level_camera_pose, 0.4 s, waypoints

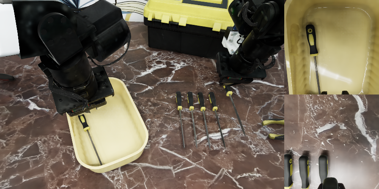R 215 403 364, -5 96 26, 100 6 -2, 14. L -115 361 259, -3 97 24, 92 -7 40, 18. Camera 481, -1 78 63, 100 1 0
R554601341495596526600506498014 L471590315497597524592493540018

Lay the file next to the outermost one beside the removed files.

R557602341501597524600500496000 L465592314482597518589508545017
